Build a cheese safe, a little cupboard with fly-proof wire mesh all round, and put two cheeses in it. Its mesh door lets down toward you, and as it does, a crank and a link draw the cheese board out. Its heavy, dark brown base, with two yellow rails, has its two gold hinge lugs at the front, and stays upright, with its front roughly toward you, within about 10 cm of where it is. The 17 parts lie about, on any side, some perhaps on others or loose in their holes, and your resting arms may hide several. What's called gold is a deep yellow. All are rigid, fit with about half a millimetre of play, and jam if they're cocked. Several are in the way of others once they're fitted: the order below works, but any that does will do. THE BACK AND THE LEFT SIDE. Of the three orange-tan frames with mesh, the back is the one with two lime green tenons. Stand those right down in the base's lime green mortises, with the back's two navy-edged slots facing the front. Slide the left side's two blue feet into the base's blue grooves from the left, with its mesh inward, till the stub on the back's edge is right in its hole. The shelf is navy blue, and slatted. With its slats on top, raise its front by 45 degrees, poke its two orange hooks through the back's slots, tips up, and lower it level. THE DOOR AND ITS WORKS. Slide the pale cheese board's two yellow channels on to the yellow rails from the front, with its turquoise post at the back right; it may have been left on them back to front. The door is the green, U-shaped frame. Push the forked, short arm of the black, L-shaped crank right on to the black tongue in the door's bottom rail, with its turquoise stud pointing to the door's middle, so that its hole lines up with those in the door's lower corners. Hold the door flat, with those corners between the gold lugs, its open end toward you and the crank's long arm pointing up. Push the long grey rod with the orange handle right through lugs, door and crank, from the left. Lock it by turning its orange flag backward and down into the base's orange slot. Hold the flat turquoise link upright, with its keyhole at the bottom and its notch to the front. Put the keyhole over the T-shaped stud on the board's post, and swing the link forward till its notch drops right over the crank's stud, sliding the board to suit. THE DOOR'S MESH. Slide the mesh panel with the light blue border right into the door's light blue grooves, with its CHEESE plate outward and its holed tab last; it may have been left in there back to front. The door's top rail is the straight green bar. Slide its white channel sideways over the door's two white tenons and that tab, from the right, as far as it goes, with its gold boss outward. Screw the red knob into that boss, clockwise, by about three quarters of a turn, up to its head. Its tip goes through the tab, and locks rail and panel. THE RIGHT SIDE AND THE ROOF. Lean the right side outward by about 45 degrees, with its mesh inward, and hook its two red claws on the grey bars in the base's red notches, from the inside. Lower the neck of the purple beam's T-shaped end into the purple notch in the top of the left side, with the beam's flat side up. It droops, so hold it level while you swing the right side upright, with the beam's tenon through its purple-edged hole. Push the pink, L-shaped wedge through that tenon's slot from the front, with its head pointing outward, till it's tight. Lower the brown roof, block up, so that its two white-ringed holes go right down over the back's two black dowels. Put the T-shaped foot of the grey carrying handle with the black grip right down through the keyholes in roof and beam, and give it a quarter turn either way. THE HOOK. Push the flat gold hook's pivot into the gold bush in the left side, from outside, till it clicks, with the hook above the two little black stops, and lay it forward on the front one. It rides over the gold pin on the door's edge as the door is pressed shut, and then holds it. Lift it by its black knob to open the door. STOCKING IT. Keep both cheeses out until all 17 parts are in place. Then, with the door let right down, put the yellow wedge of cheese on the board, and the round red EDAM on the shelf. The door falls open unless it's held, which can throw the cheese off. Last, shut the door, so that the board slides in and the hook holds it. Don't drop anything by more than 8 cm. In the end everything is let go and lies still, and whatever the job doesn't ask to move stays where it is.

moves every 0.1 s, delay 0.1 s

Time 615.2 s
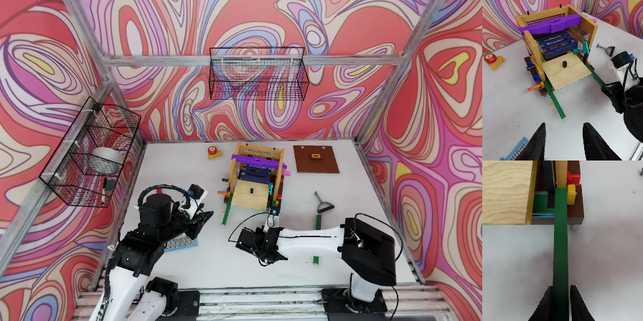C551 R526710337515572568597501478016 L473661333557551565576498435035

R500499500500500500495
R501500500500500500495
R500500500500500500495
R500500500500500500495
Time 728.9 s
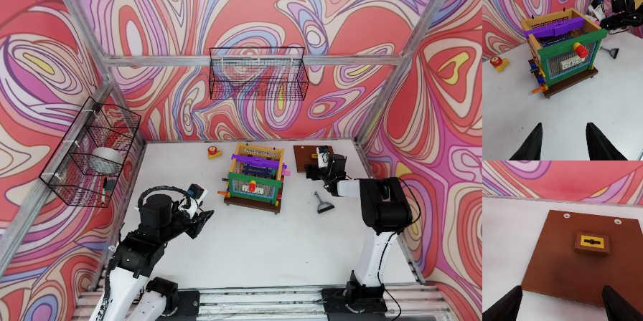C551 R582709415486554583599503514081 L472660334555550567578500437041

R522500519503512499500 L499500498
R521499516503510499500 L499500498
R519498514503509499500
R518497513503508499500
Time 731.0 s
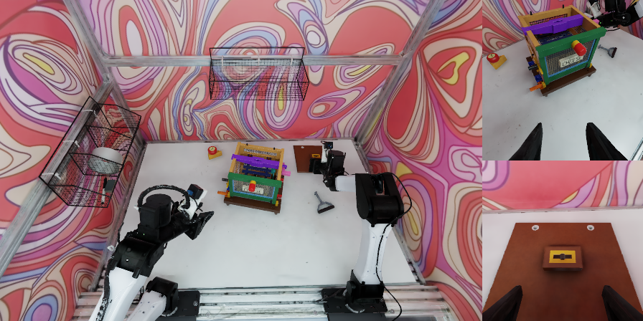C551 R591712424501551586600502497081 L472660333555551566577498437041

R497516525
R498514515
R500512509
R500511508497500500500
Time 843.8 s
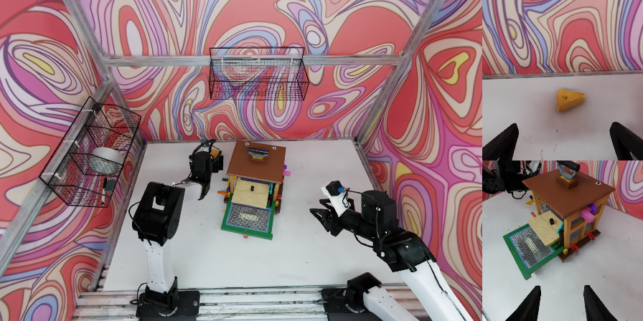C551 R556660335444551565577503564043 L462695417497535593600504502091

L507527520501496497500
L504518514501496497500
L504513511502496497500
L505510509502496498500
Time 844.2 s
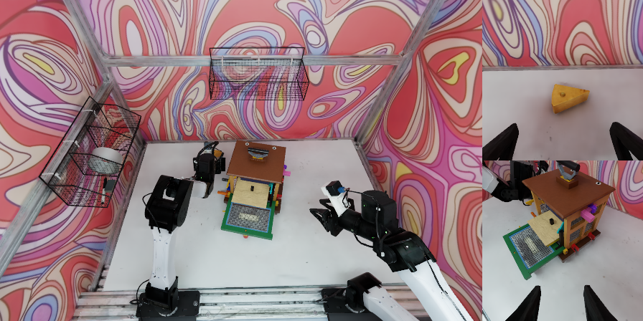C551 R556660335444551565577503564043 L463706423495537593600502504091

L507511510502497498500
L507513507501497499500
L505511505500497499500
L504508504500497499500
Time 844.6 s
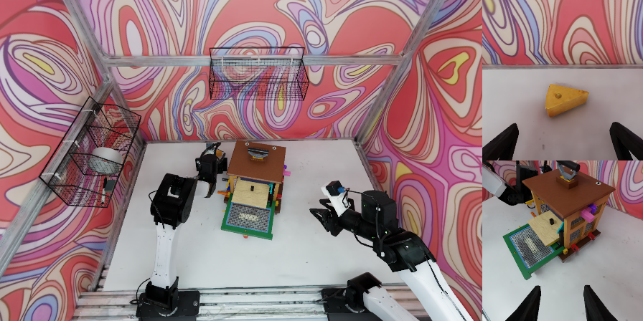C551 R556660335444551565577503564043 L465710426495537593600502505091

L504506504501497498500
L504507503501497498500
L504509502500497499500
L504509502500497499500
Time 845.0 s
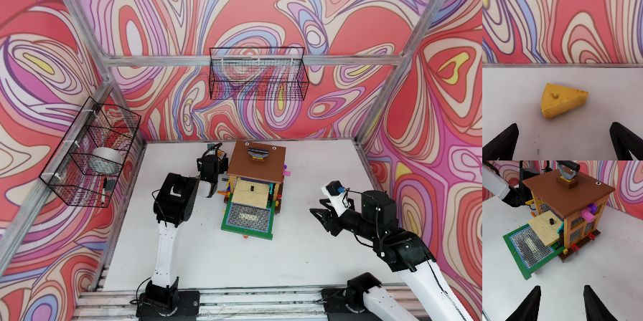C551 R556660335444551565577503564043 L466712427494536593600502505091

L503505501500497499500
L502502500500497499500
hold
hold
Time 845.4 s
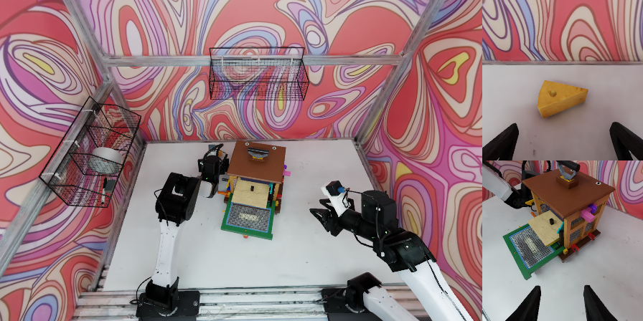C551 R556660335444551565577503564043 L466714428494537593600502506091

hold
hold
hold
hold
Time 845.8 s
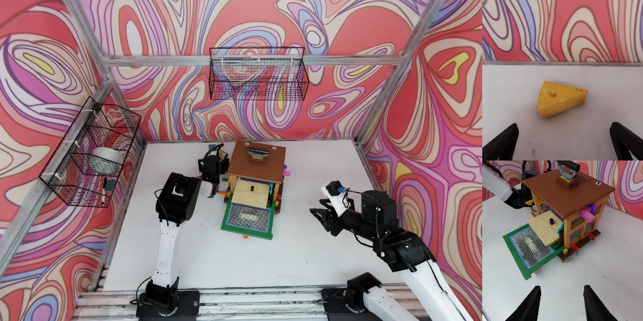C551 R556660335444551565577503564043 L466713428493536593600501507091

hold
L499502500
L499502500
L500502500
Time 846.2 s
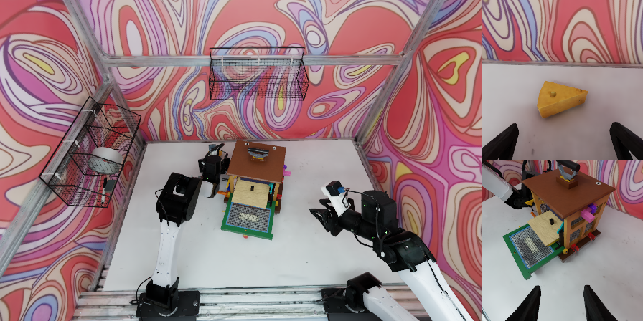C551 R556660335444551565577503564043 L466713428492536593600501508091

L500502499
hold
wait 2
L498506512500500499500
L496509522501499499500
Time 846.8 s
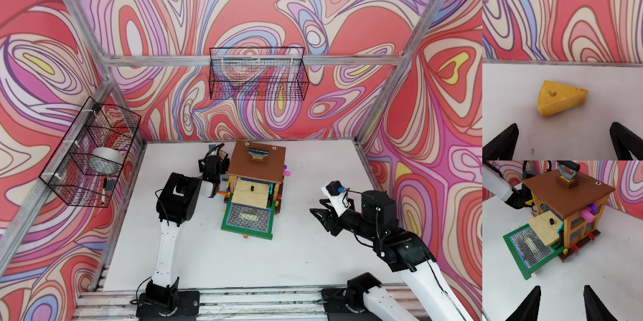C551 R556660335444551565577503564043 L466714428492536593600501508091

L495512527501499498500
L496510517
L494507514
L495504514
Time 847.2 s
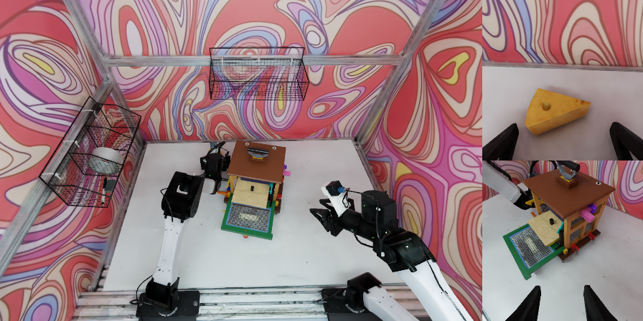C551 R556660335444551565577503564043 L467717435491536593600500509091

L497502515
L497504512
L498506510
L498505507
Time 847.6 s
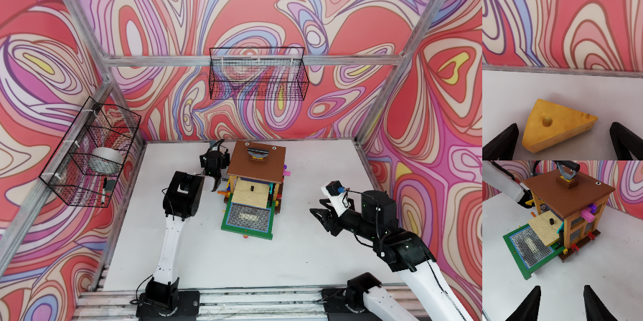C551 R556660335444551565577503564043 L466718439490535593599500510091

L498504507
L498503507
L498503509
L498503507
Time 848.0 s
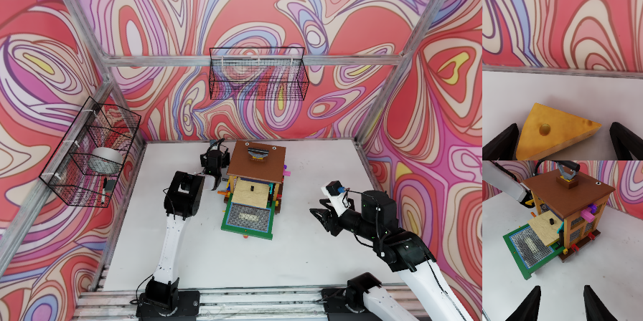C551 R556660335444551565577503564043 L466719442490535593599499510091

L498503504
L498502502
L498501502
L498500502
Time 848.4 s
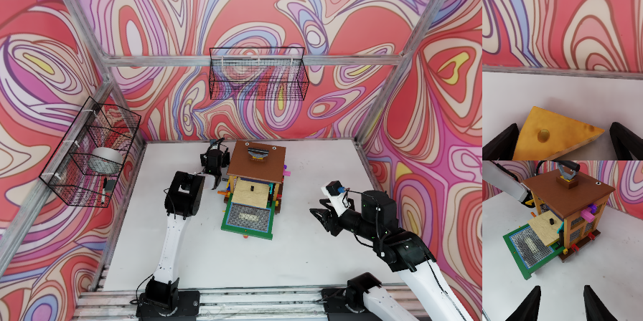C551 R556660335444551565577503564043 L466720442491536593599499510091

L498500502
hold
hold
hold
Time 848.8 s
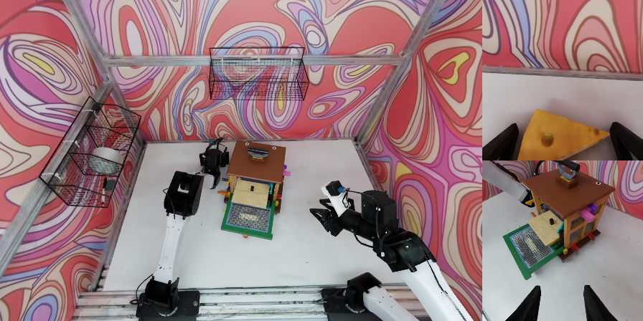C551 R556660335444551565577503564043 L465720443491536593600499510091

hold
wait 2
L500500500500499500495
L500500500500499500495
L500500500500499500491
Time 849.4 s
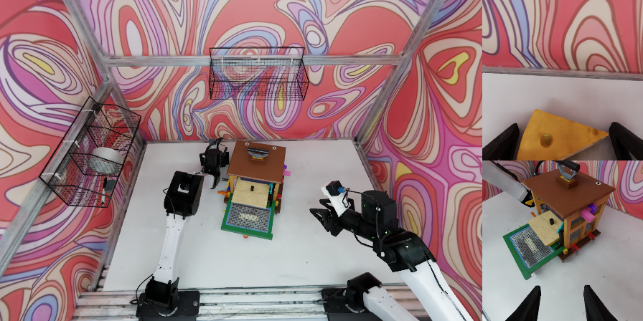C551 R556660335444551565577503564043 L465720443492536593600499509087

L500500499500500500491
L500500499500500500491
L500500499500500500491
L501500499500500500491
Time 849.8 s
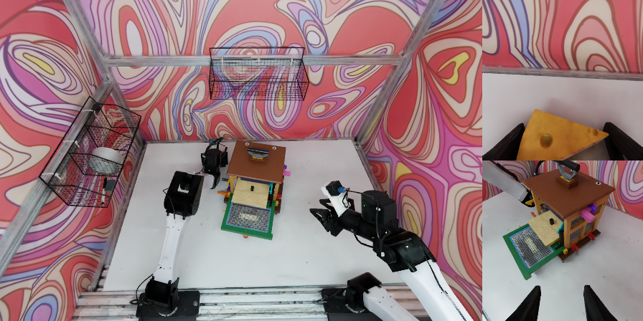C551 R556660335444551565577503564043 L465720443492536593600499509073

L500500499500500500491
L500500499500500500491
L500500500500500500491
L500500499500500500491
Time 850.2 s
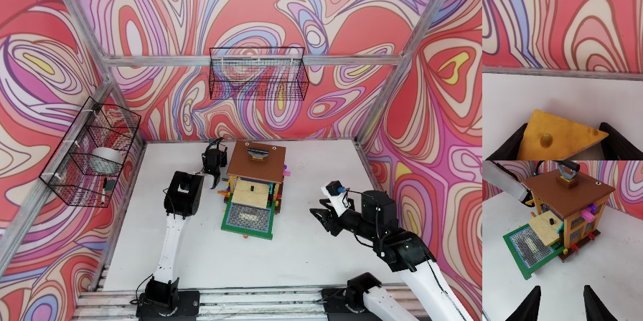C551 R556660335444551565577503564043 L465720443492536593600499509068

L500500499500500500495
L500500499500500500495
L500497499500500500495
L499492500500500500506
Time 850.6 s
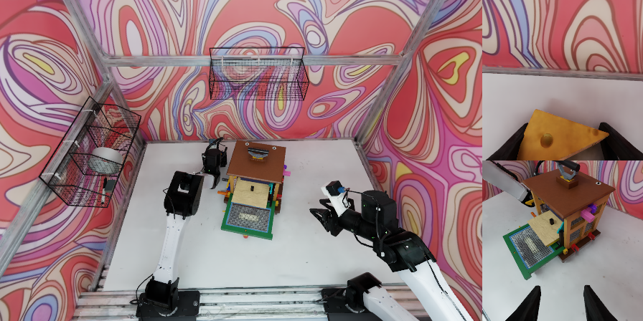C551 R556660335444551565577503564043 L465720443492536593600499509067

L499484499
L500475499
L500463499
L500452499
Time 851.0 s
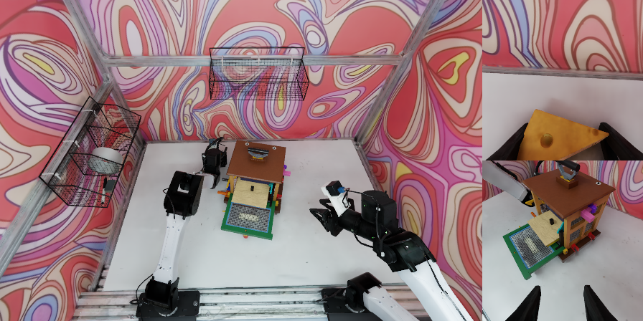C551 R556660335444551565577503564043 L465720443492537593600499509067

L500454501
L501461501503500499500
L501474501
L500481500
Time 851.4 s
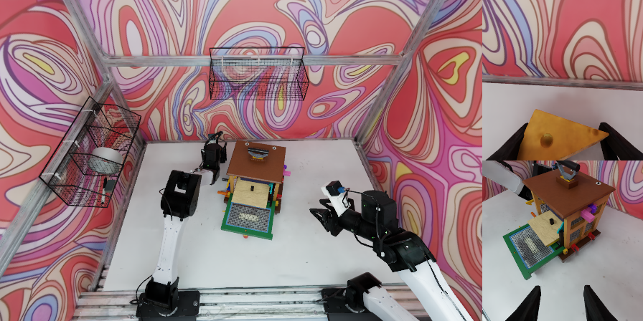C551 R556660335444551565577503564043 L465712443492537592600499509067

L500481501
L500479502
L501479502503500500500
L501481502503500500500
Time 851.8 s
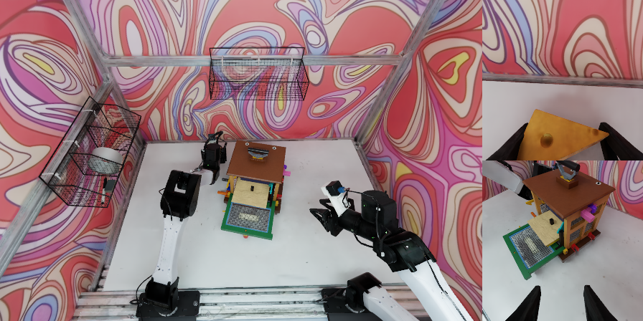C551 R556660335444551565577503564043 L465712442492538592600499509067

L500487502
L500496501
hold
L500502500
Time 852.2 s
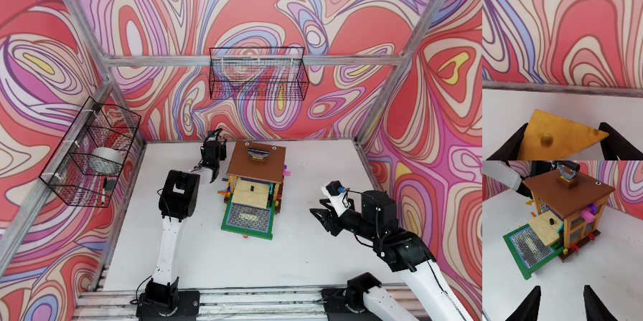C551 R556660335444551565577503564043 L465707443492536593600499509067

L499503500
L499503500
L499502500
L500502500
L499503500
L500502500
L499502500
L500502500
L499502500
L500502500
L500502500
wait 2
L491501488500501500500
L483499476500503500500
L478497466500505500500
L479483464503506499500
L485470466507508498500
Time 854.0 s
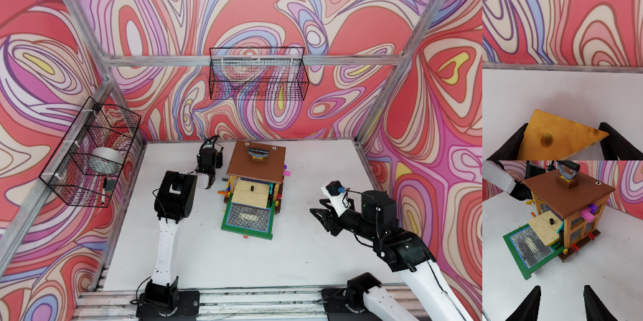C551 R556660335444551565577503564043 L459713433491542590600502509067

L492467465508510497500
L498471463507511497500
L500476461505511498500
L501479461505511498500
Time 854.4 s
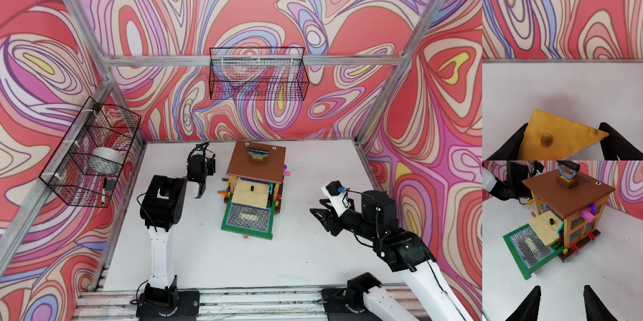C551 R556660335444551565577503564043 L454708419498540591600501502067

L504479460504512498500
L506479459504512498500
L508480458504512498500
L512481458504513499500
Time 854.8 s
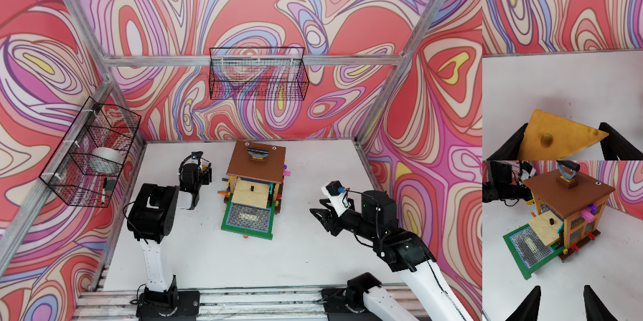C551 R556660335444551565577503564043 L453705407505540591600500495067

L515483458504513499500
L518484458503513499500
L515488471503510498500
L518488471502510498500
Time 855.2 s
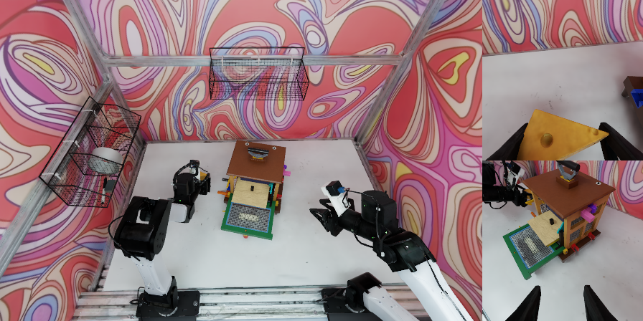C551 R556660335444551565577503564043 L455701394513539591599500486067

L522490467502511499500
L526491458501512499500
L529490457501513499500
L530492458500512499500
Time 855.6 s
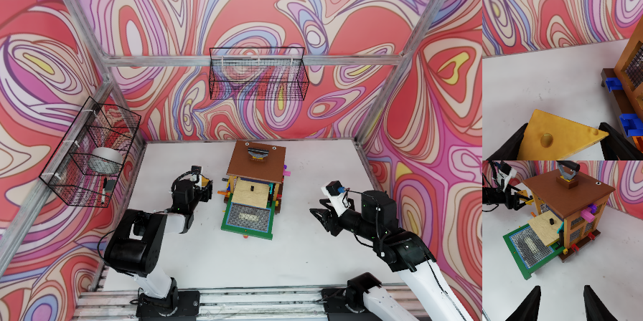C551 R556660335444551565577503564043 L460697384520537591598500478067

L530496459498512499500
L532498459497511500500
L532500461496510500500
L531502462496509500500
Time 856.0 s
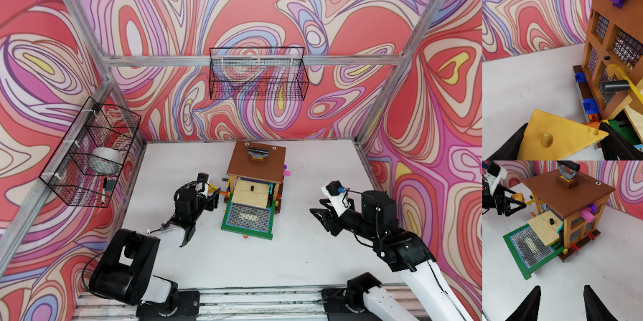C551 R556660335444551565577503564043 L472692371533535588594501465067

L530504464496508500500
L530505467495506500500
L531505469495505500500
L532504472496504500500
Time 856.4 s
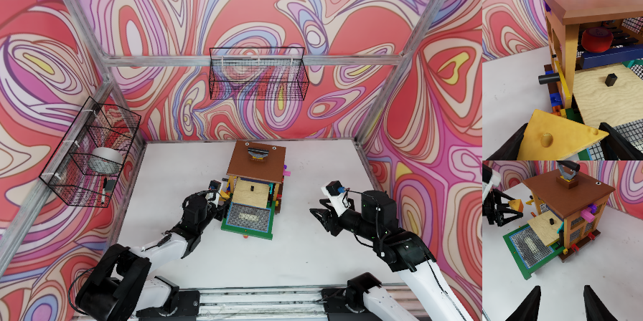C551 R556660335444551565577503564043 L483690362541536584590501456067

L532503476496503500500
L530501480497503500500
L520498488
L517496495
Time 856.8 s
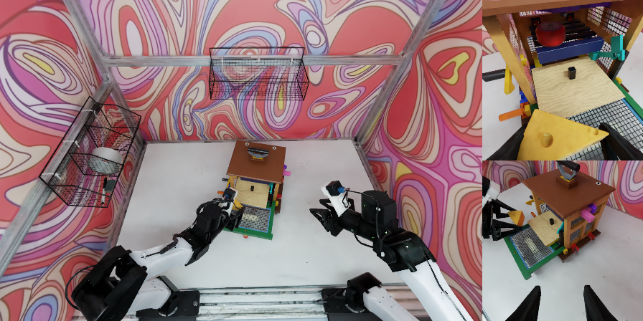C551 R556660335444551565577503564043 L495690354547538580586502449067

L516498497498499498500
L518500497
L516500498
L514500498498500499500
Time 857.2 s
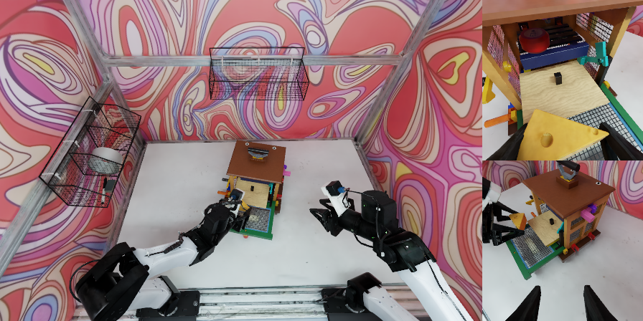C551 R556660335444551565577503564043 L500689353548538579585501448067

L511500499
L510500498
L510501498
L510502498
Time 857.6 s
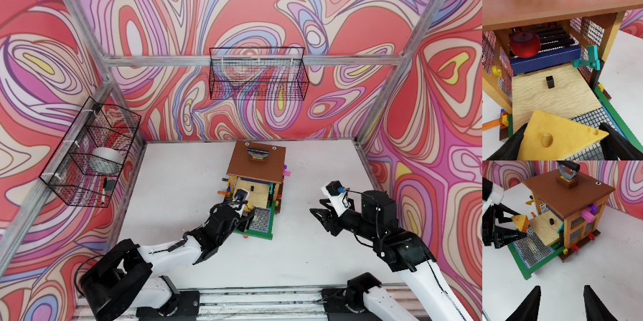C551 R556660335444551565577503564043 L504688352548538579585501447067

L509501498498500499500
L506501499
L504501499
L503502499
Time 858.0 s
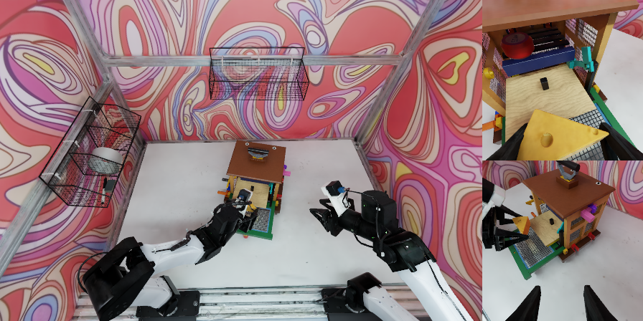C551 R556660335444551565577503564043 L506688352548538579585501447067

L502502499
L502502499
L503502499
L502502500
L502501500
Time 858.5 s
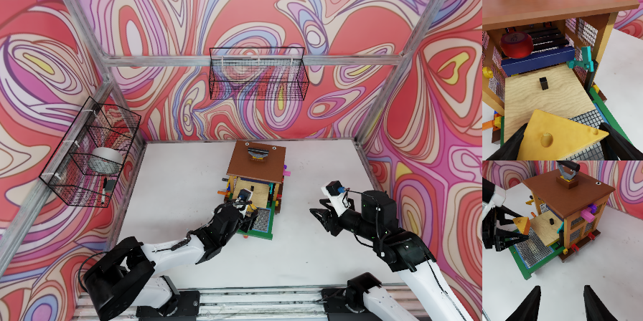C551 R556660335444551565577503564043 L507689352548539578585500447067

hold
hold
hold
hold
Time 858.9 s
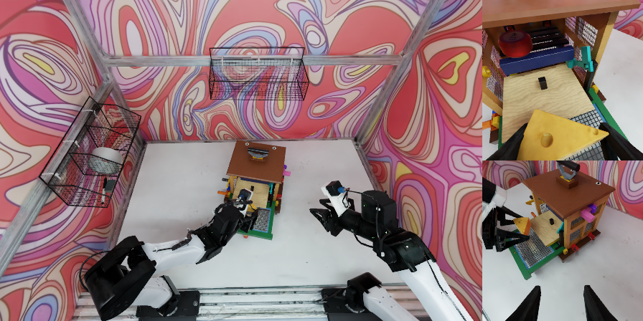C551 R556660335444551565577503564043 L507689352548539578585500448067

hold
L501505509
L502509518
L502507516
L503503517503501499500
L506498515504503498500
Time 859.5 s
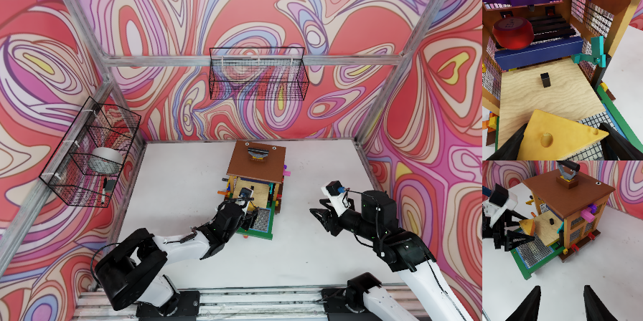C551 R556660335444551565577503564043 L507693356546542578586500449067

L507498517504503498500
L505498513504503498500
L504496510504503498500
L504497508503503498500
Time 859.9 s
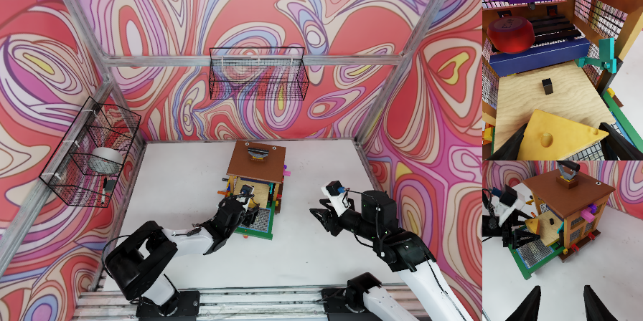C551 R556660335444551565577503564043 L508695360546541578586500449067

L503496507503502498500
L503497507503502499500
L503498508503502499500
L502498507502502499500
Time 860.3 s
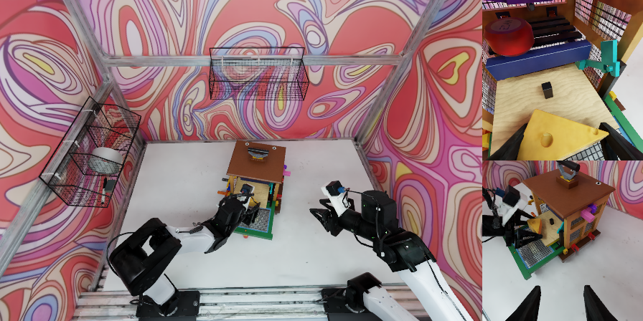C551 R556660335444551565577503564043 L508696362547540578586500448067

L502499507502502499500
L502501507
L502501506
L501501504
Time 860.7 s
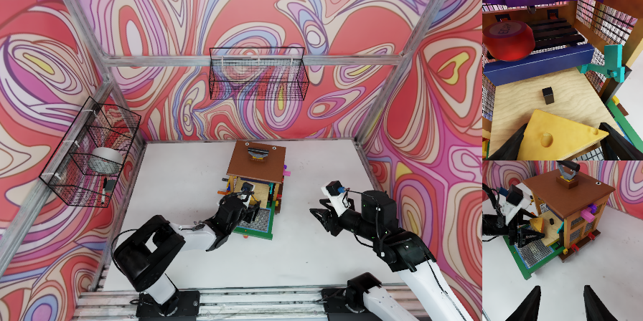C551 R556660335444551565577503564043 L509696364548539579586500449067

hold
hold
hold
hold
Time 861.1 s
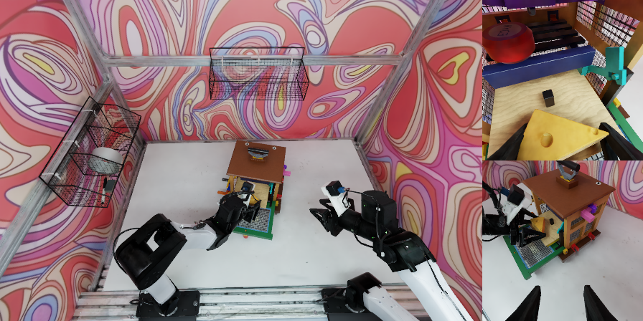C551 R556660335444551565577503564043 L509696364548539579586499448067

hold
hold
hold
hold
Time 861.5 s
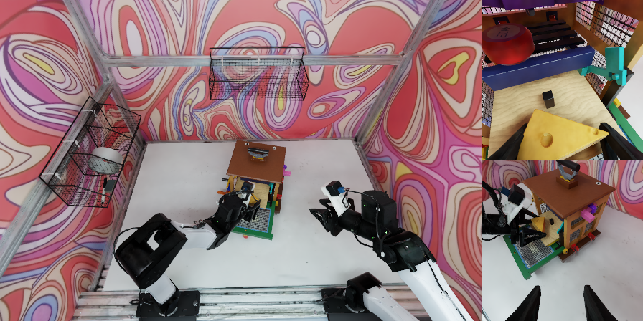C551 R556660335444551565577503564043 L509696364549538578585500447067

hold
R488502494493503500500 L499501499500500500520
R477505488487506501500 L499501499500500500520
R475507489483509501500 L491496487500500501512
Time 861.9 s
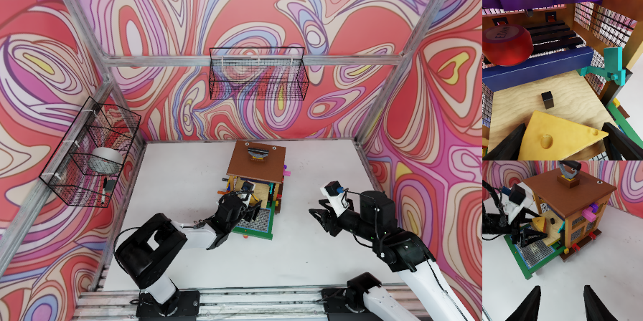C551 R552660333442554561574506567043 L510695364549538578585500447086

R485509496483515500500 L483490475
R494510502484519499500 L478483466
R500507503489516499500 L485481476
R498506502490515499500 L479485483497496502500
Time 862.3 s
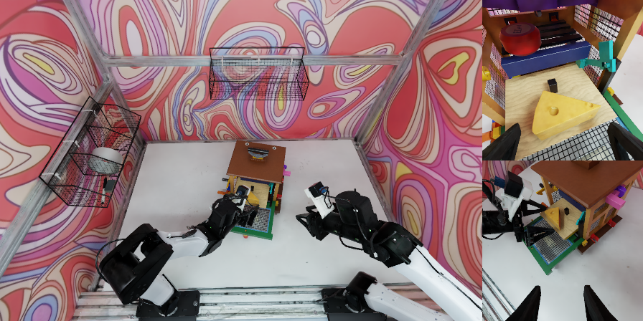C551 R545663331446563556579515560043 L505692358550537578584500446086

R495507501490514499500 L469493488493493505500
R489507499489514498500 L458492487492490507500
R494504501492512499500 L466496490493491506500
R495507502492513498500 L463500492491490507500
